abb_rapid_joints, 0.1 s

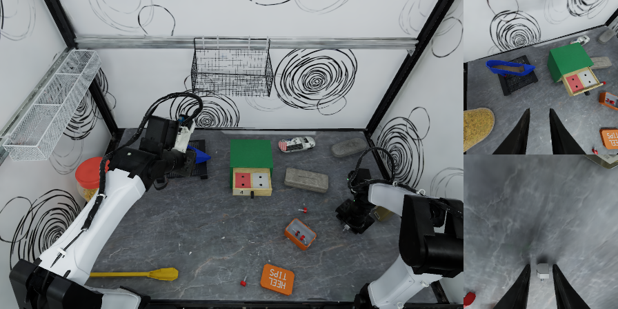R joints -7 97 51 -41 3 47, 278 -346 16, 5 -7 -100, -80 -60 1, 34. L joints -20 78 79 -47 0 0, 356 177 284, 66 -24 -71, -34 -94 0, 30. Camera -117 58 861, 64 -1 -76, 0 -100 1
T_ROB_R: MoveAbsJ [-7.3,97.4,51.1,-40.8,3.0,46.8], vmax, fine, tool0;
T_ROB_R: g_MoveTo 34.0;
T_ROB_L: MoveAbsJ [-19.8,78.1,79.2,-47.0,0.0,0.0], vmax, fine, tool0;
T_ROB_L: g_MoveTo 29.9;

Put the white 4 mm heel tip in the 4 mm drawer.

T_ROB_R: MoveAbsJ [-7.3,97.4,51.1,-40.8,3.1,47.2], vmax, fine, tool0;
T_ROB_R: g_MoveTo 27.8;
T_ROB_L: MoveAbsJ [-19.8,78.1,79.3,-47.0,0.1,0.0], vmax, fine, tool0;
T_ROB_L: g_MoveTo 30.1;
